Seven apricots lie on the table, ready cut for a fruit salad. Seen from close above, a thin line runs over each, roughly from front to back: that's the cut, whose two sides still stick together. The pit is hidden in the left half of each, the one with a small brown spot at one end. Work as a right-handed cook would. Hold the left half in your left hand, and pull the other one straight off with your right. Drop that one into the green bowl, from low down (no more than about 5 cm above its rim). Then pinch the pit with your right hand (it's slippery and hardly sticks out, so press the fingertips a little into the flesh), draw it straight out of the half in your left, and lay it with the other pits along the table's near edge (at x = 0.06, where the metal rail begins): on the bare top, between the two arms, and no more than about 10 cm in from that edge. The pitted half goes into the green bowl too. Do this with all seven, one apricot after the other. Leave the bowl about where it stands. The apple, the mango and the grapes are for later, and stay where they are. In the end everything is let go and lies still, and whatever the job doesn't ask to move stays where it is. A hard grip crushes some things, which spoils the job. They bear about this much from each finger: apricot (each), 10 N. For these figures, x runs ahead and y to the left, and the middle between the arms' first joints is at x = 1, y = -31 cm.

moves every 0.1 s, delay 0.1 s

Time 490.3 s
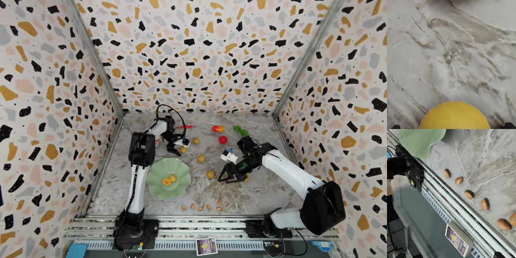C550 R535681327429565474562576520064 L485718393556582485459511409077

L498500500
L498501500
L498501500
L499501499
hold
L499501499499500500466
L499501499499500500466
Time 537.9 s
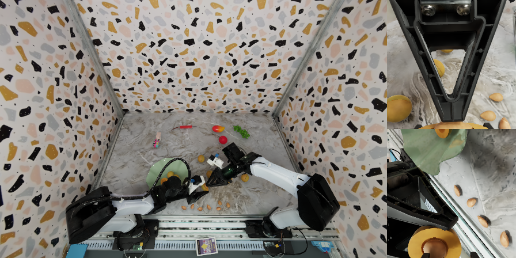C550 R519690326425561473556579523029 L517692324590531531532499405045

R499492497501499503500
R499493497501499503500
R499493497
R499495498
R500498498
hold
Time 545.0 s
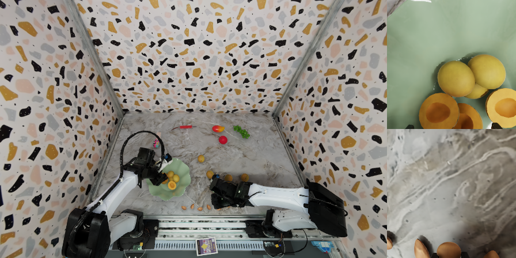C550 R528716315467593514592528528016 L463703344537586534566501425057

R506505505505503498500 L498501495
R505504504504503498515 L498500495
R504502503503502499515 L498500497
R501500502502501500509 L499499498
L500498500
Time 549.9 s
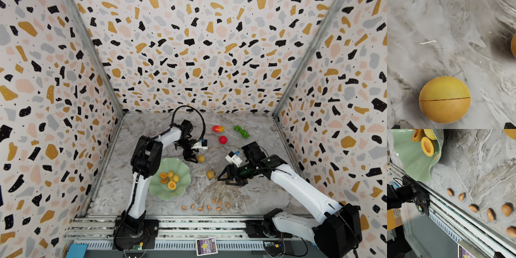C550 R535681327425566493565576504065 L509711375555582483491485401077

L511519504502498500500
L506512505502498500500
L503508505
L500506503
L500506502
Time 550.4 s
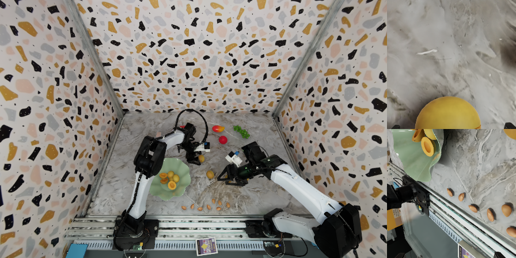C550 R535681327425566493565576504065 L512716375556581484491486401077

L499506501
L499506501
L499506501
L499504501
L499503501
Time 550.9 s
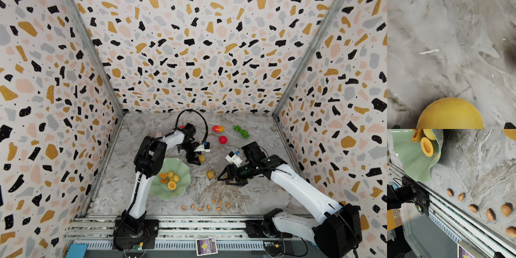C550 R535681327425566493566575504065 L512717375556581484493486401077

L499501500
hold
hold
L499500500500500501465
L499500500500500500465
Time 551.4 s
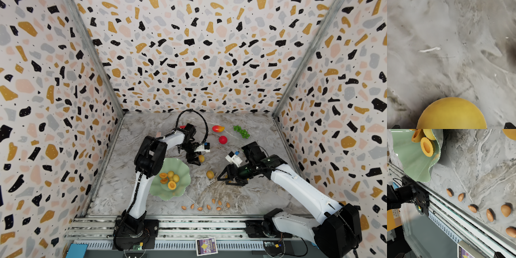C550 R535681327425566493566575504065 L512717375555582485493486401069

L500499500500500500482
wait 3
L500493498501499498500
L501486495501498496500
L501476489501496493500
L502465485501495491500
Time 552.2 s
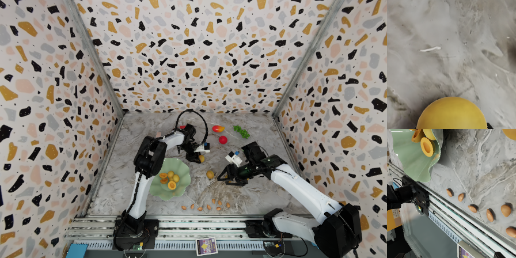C550 R535681327425566493566575504065 L512718375556582486494487401044

L505456477503493486500
L510447474506492481500
L514447466508491476500
L518448463509490474500
L519454460509489472500
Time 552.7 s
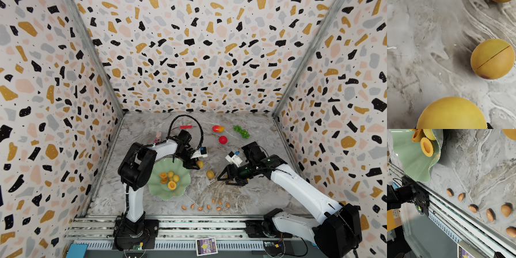C550 R535681327425566493566575504065 L509710359565575491503485401044

L520455461509489471500
R496499501499495502500 L521455463510488470500
R493497501499490504500 L521453465511488470500
R489494502498483506500 L520453468511488471500
R487490499498479509500 L518455472510487472500
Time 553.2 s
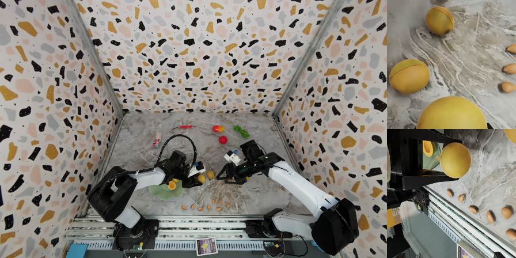C550 R534681329425566490565575506065 L512704335582557502512486402044

R483495494498480509500 L515457483510486474500
R480501487498484508500 L513458489510487476500
R481505484498489506500 L511460499510488479500
R482505485499492505500 L510463503510489481500
R488504490499496504500 L507467508509491485500
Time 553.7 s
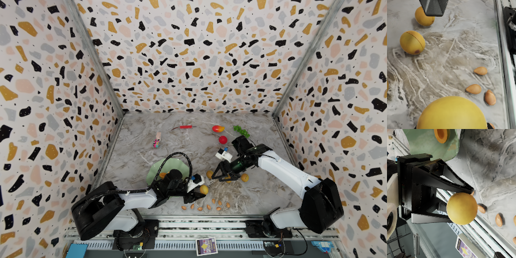C550 R527681330425561476559579517065 L515700322590541512519487403044

R494505492497498503500 L505470510508493487500
R497505493496499502500 L505471511507495489500
R498504492496499502500 L504473509507497491500
R499504491495499502500 L504476508507498492500
R499504491495498501500 L503477507507498492500
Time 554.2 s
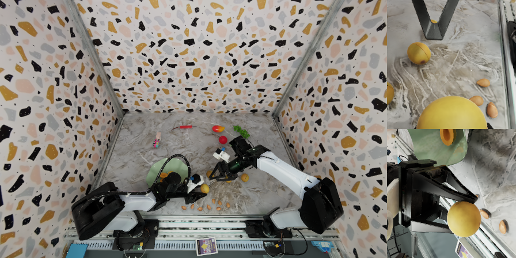C550 R525681330424560476557580519065 L516698322592536518524487404044

R499502492496498501500 L503479506506498493500
R499501495 L502485504504499495500
R500501496 L501492503502499497500
R501502497 L501497502
R501501498 L501500500
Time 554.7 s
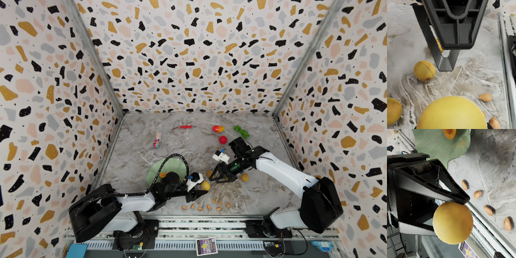C550 R525682328423558473556581518065 L517692324594528521524491403044

hold
L500502500
L500502500
L500502500
hold
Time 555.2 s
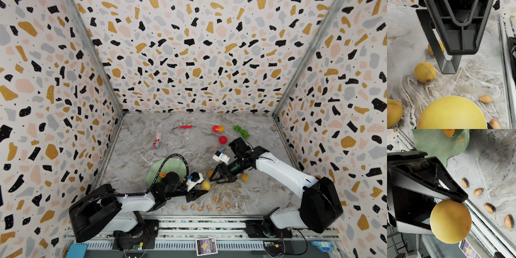C550 R525682327424558472556581517065 L517692324594528521524491403044

hold
L500502500
L500502500
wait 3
R497503500
R494506499
R490509499
R489512500
R487512501
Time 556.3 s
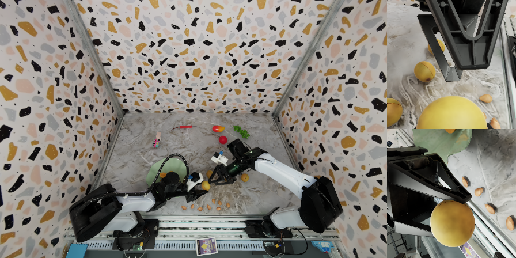C550 R523684326424558471555581518065 L517692324594528521525491403044

R487511502501503500500
R488510503502503500500
R489509505502504499500
R491507506502504499500
R493506506502504499500
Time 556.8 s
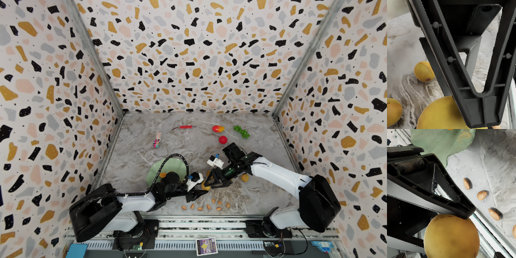C550 R519687323424557470555582517065 L517692324594528521525491403044

R496505507502503499500
R498504507502503499500
R499503506502503499500
R499502506502503499500
R500502505502502499500
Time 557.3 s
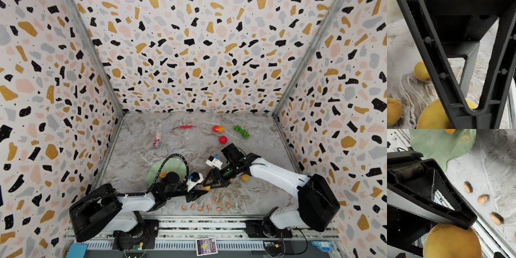C550 R517688324424557470555582517065 L517692324594528521525491403044

R500502505
R500502504
R500501503
R500501502
hold
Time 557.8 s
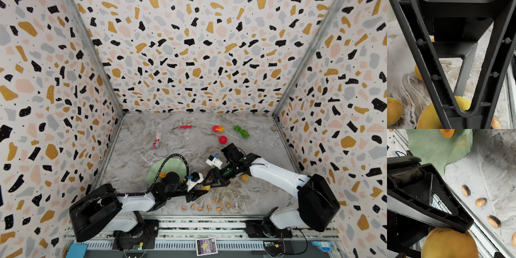C550 R517689325424559472556581518065 L517692324593528521525491404044

R500500500500501500473
R500500500499500500473
R500500500499500500486
hold
hold
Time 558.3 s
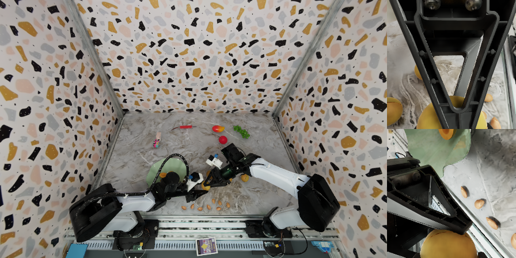C550 R517689325424559473556581517040 L517692324593529521525491404044

hold
R507494502
R514488505
R522482506
R529478509 L499502499
R529476513 L498503499
R525473512501497502500 L498503498
R518476510500496502500 L498503499
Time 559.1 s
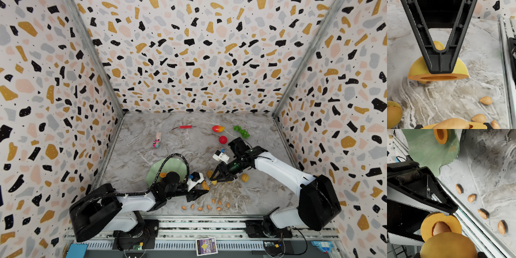C550 R526683331424560475558580516040 L517691324594528521524491403044

R514482506498496502500 L498503499
R508488500498496502500 L498503499
R504491497498497503500 L499503499
R501491496499498503500
R499491497499498504500
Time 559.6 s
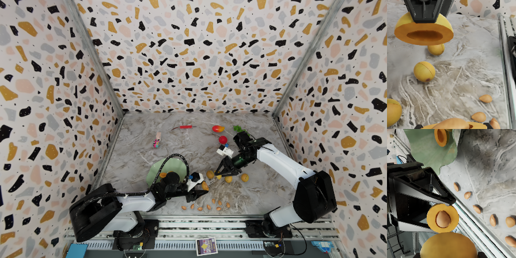C550 R530680334425561474558579518040 L517692324594528521525491403044

R499491499499499504500
R498491499499499504500
R499492500500500503500
R499495500
R500497500
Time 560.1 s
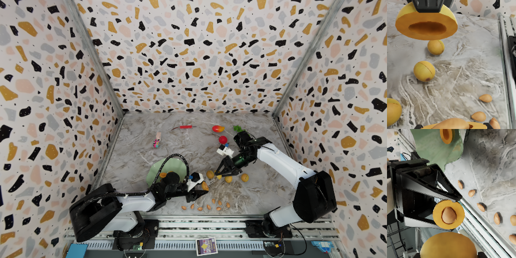C550 R530678334424559472556581518040 L517692324594528521525491403044

hold
hold
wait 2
R493500509
R486500517501500498500
R472503529501500496500
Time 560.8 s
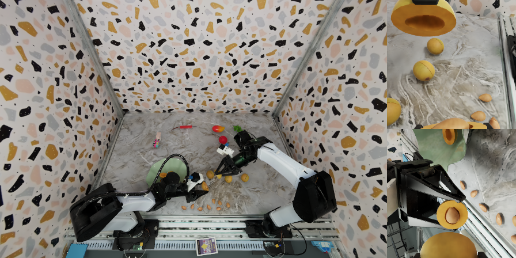C550 R530677335423558473555581518040 L517692324594529521524491403044

R462509536501500494500
R447520531502500490500
R437528526503502488500
R430535518504503487500
R428538516505505486500
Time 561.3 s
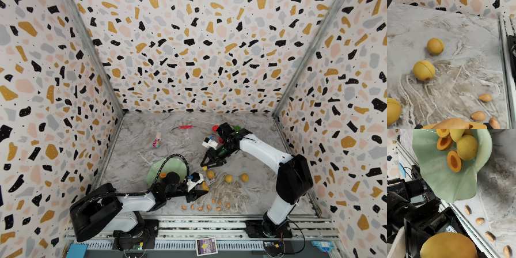C550 R511680345428563470559578521040 L517692324594529521524491403044

R429540516506506487500
R430541516507507487500
R441541514507507489500
R451541513506507491500
R468536512505506493500
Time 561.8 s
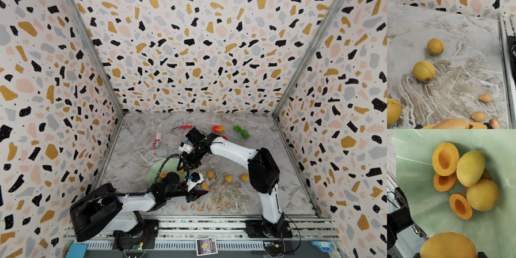C550 R484694346438573472569568524040 L517692324594528521524491403044

R478530511505505495500
R487520510505505496512
R491513508505504497512
R493508506504503498507
R494509505504502498500
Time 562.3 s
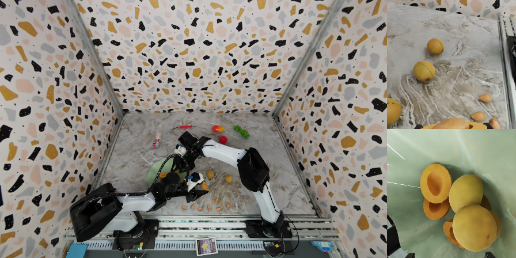C550 R478701348440576475573565523051 L517692324594528521524491403044

R495510504503502498500
R495510504503502498500
R496509503503502498500
R497506502
R499503502
